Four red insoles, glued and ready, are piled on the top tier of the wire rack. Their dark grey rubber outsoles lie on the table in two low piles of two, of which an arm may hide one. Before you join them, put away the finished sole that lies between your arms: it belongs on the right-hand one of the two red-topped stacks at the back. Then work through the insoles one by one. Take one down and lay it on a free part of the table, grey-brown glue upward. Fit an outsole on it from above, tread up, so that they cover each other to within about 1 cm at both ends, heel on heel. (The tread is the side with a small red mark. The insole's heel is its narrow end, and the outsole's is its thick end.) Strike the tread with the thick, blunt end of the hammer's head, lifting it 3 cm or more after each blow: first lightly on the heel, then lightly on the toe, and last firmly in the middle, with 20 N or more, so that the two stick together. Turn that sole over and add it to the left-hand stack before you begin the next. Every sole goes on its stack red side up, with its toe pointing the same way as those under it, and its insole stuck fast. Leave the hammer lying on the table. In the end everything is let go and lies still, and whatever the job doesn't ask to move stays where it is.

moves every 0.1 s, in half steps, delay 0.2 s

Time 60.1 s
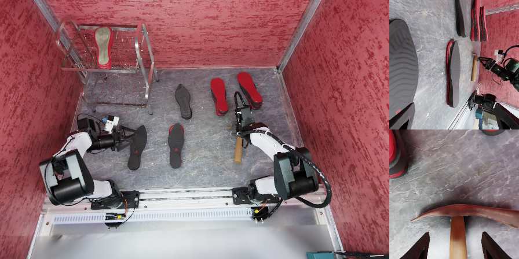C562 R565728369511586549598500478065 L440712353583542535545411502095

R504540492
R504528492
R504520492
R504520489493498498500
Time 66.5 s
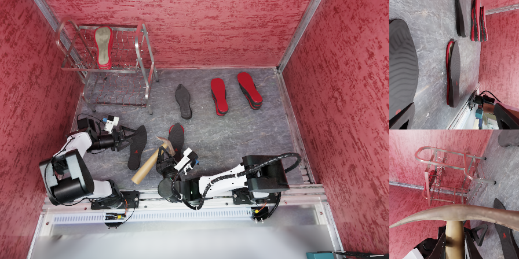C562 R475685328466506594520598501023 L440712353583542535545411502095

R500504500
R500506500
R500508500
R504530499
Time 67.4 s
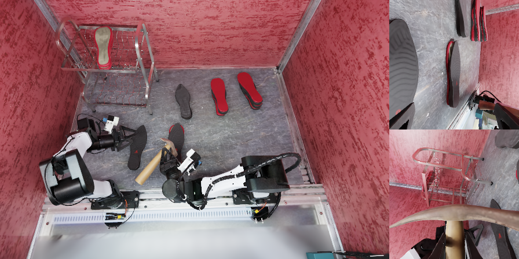C562 R477691329465506594520598501023 L440712353583542535545411502095

R494596499
R494590499
R497562500
R500536500
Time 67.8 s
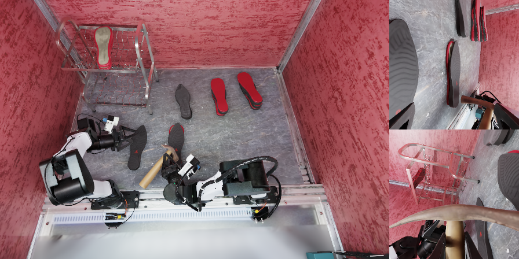C562 R477706329465507593523597502023 L440712353583542535545411502095

R503478500
R502440499
R502416509
R500404518
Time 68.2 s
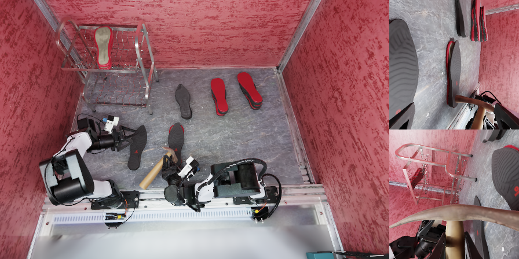C562 R476708328465506593520598502023 L440712353583542535545411502095

R495442559
R491480599500500487490
R492512637502498483490
R487518649501494486490
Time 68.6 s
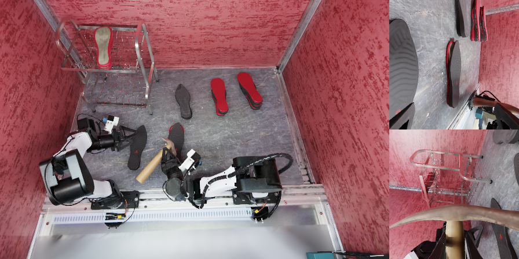C562 R477693333465504594514599501023 L440712353583542535545411502095

R476520637501490492490
R465522623502486496490
R460518583502482499490
R460510552503482503490
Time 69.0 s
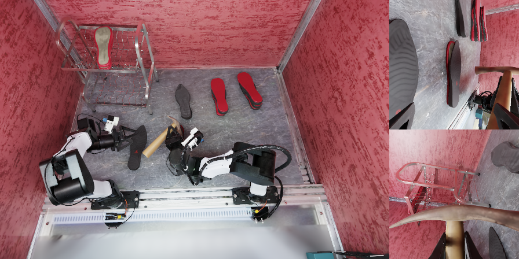C562 R481696359472508596521598498023 L440712353583542535545411502095

R465512521502486506490
R468518509505488509490
R473540505505492509490
R477560504505494509490
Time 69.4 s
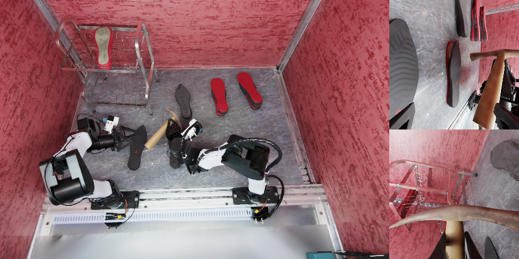C562 R480700367468510594524597498023 L440712353583542535545411502095

R483572501504494507490
R487574500505496509490
R492544499505496509490
R493522498505496509490
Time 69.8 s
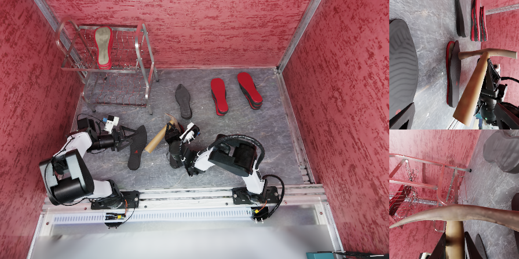C562 R477711368467510594525597498023 L440712353583542535545411502095

R495480497501496504490
R493440495
R493414488
R495390481501496504490
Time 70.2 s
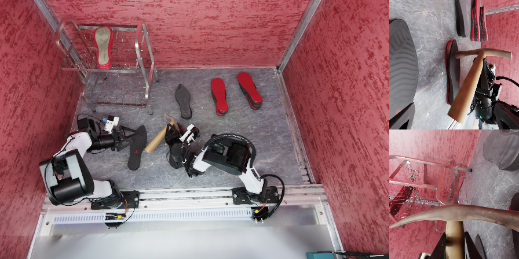C562 R477712368467508594522597500023 L440712353583542535545411502095

R491404452502496506490
R490430425
R489458412
R497472412
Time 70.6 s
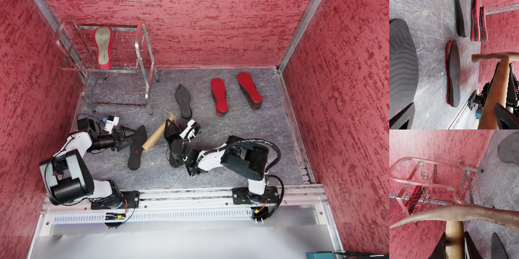C562 R477696364465506594520598501023 L440712353583542535545411502095

R508486444499506498490
R514496473497508500490
R515502496498508501490
R514504504498508501490
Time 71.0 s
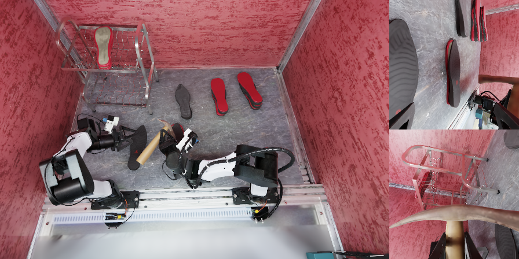C562 R474690349461506592521598502023 L440712353583542535545411502095

R511604504500506503490
R507706502
R504690502
R507614499
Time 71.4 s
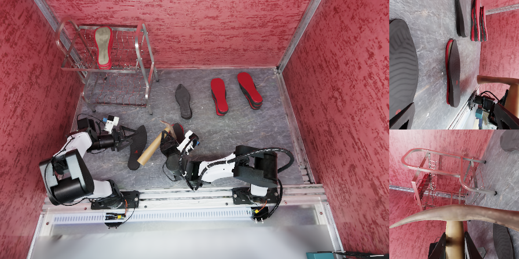C562 R475696349464506593520598502022 L440712353583542535545411502095

R513458503499502506490
R508406504
R507394505
R501404504
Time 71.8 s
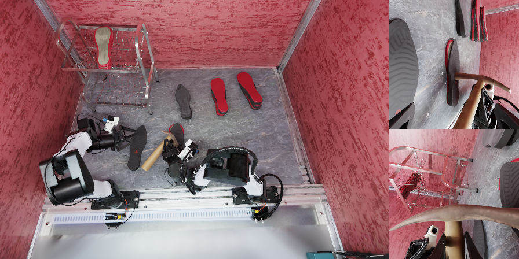C562 R475710348465506593521598502023 L440712353583542535545411502095

R495462507
R492510506495498488490
R494522505497498490490
R493512504
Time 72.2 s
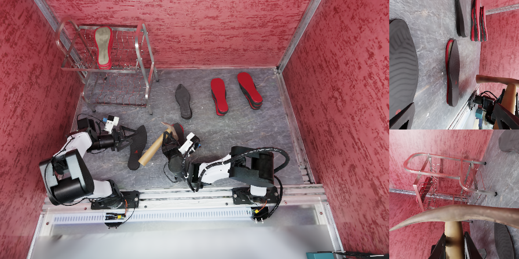C562 R477694348465504594518598502022 L440712353583542535545411502095

R491504505
R491504505
R493504504
R491502502
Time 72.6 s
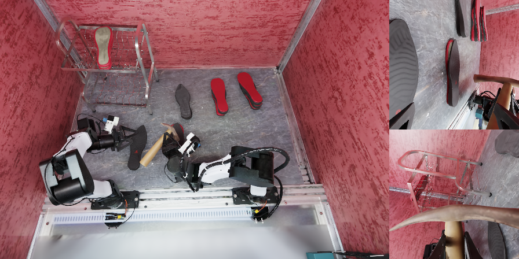C562 R477696349465507593521598501022 L440712353583542535545411502095

R493502501
R493502501
hold
hold
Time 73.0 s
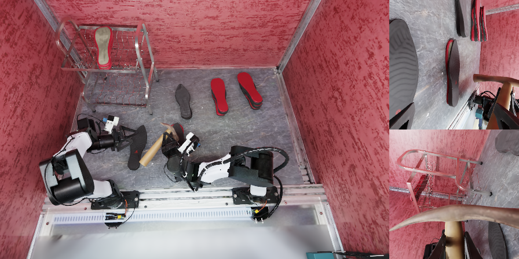C562 R476696349464507593521598501022 L440712353583542535545411502095

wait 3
R518506503501502486490
R535516507501504473490
R577542514497504437490
R615562519494502406490
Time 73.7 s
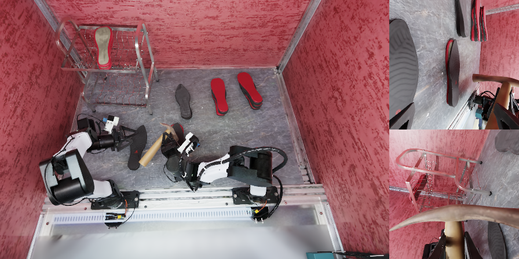C562 R476697349464507593522598501022 L440712353583542535545411502095

R649566522488502392490
R661566521483500389490
R666570518474496391490 L510502497492504506500
R668576514466492390490 L520502496484508516500
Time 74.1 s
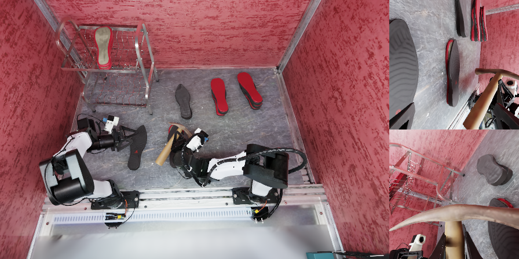C562 R491702354471521593554584497022 L440712353583542535545411502095

R668580511458488397490 L540504495470516536500
R667582506451484400490 L550502497460518552500
R666584502443480410490 L556500498460516567500
R663582499438476419490 L551506496462508576500
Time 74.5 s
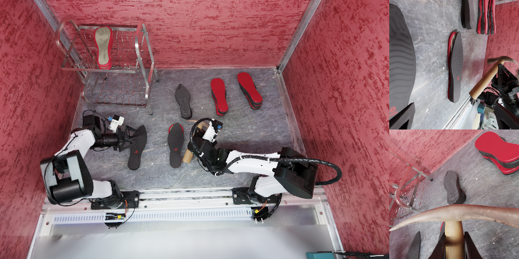C562 R515707360485544589583555487022 L445713352582552524553415505095

R657572501436476433490 L550512495471500581500
R649558503437476446490 L546514498481496586500
R625538515446480464490 L544514505495490585500
R607526528458482478490 L542508512508486582500
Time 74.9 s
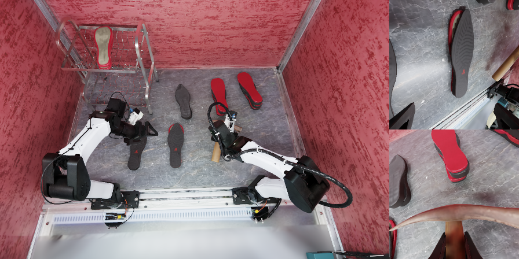C562 R542717365503570572595519477022 L459711350561579504579439504095

R576540522467484486490 L544502518528482573500
R556554513475486489490 L546498524540482566500
R525566495481486493490 L547494526549480555500
R505570488488486495490 L547490531554480546500
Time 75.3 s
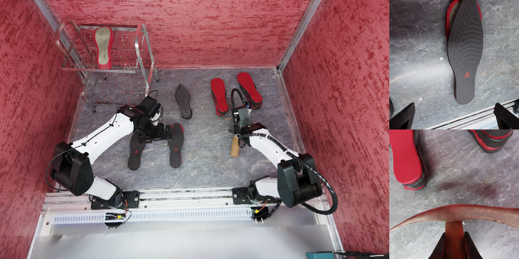C562 R562721372510582556596506474022 L471712348529596505596471497095

R497562484492488496490 L540488532555480535500
R502556480493494495490 L536482537555482522500
R505544478491496495490 L525480536547484513500
R508538475491496495490 L520480536538486508500
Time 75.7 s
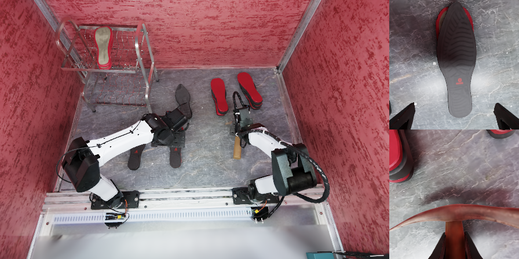C562 R563730371509585551598503479022 L481714347507597524600494493095

R506530476492496494490 L510482534529488504500
R508526475492498494490 L504484530523490502500
R509522477493498495490 L505484527517492499500
R508520478493498495490 L504484523514492498500
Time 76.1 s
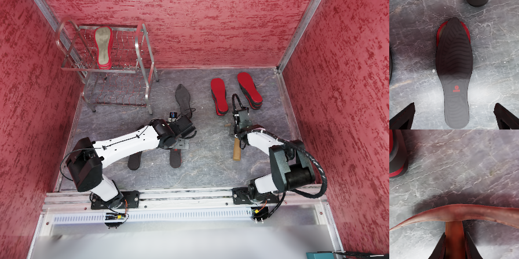C562 R563733371508586551598502480022 L483713348502593536600500495095

R508520478493498495490 L504486520513492500500
R509518477492498494490 L504486520513494500500
R508516478492498494490 L506488516510494499500
R506510485495500497490 L507490512507498499500
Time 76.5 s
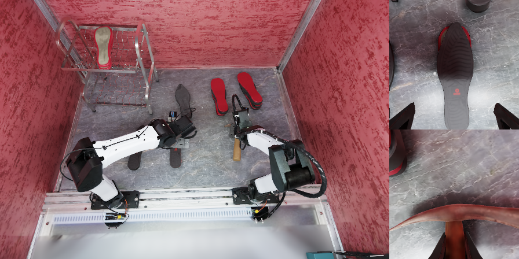C562 R563734371508586550598502480022 L483712349501592539600501497095

R505508488495500497490 L505494506
R507508489
R505504491
R505504493
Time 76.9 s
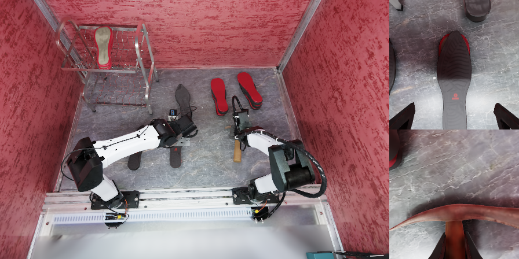C562 R563735369509587549598501480022 L484711351500590543600500498095

R502502496
R503500497
R503500497
R505502496
R503500497
R503500497
R503500497
R503500497
R503500497
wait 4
R503500497499500498540 L501506492
R503500497499500498540 L503510485500500497500
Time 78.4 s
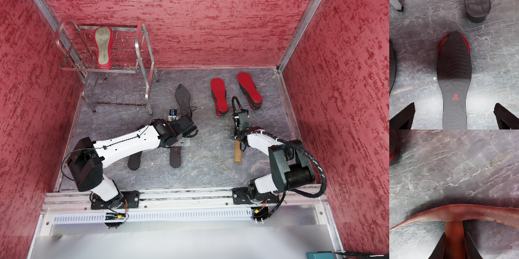C562 R563736369509587549598501481022 L484711351500590543600501498095

R497484497498500501540 L502522465
R490466501499498506535 L497536450
R480430507504498515528 L493544435
R472408510507498520512 L493538433503494495500
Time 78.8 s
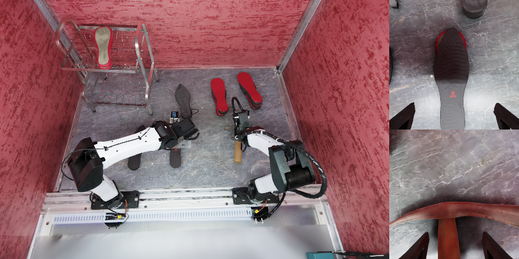C562 R565735368513587547598496479075 L485713348501591542600501496095

R455400512514504548500 L494528440506492492500
R440408509520508574500 L493526451508492491500
R429426505520508595500 L493526470509490492500
R416430508522504607500 L490528482508490494500
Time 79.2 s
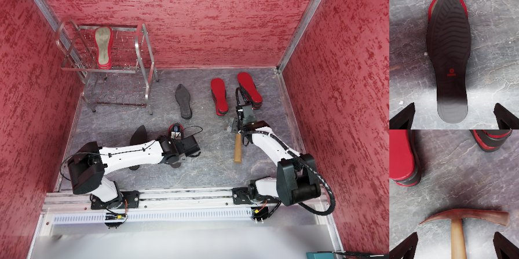C562 R563718371507583555597507478094 L485721336500592540600502493095

R404432513521496613500 L493528498508492494500
R398428515521488615500 L491532508506492495500
R395414518522478617500 L491534511506494498500
R393398519525470617500 L489536512504494499500
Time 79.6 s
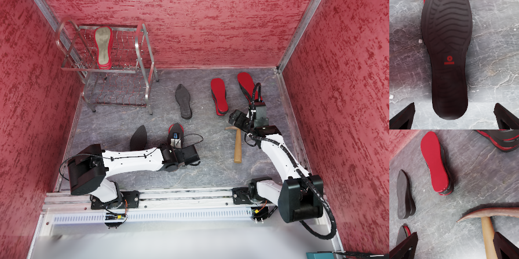C562 R557707373477572566583550474094 L485726332502591541600500495095

R391386516522456614500 L487538513506494501500
R390378511521446610500 L485536513504494502500
R396382506516436597500 L483532511504496502500
R401388497512428586500 L481528511504496505500
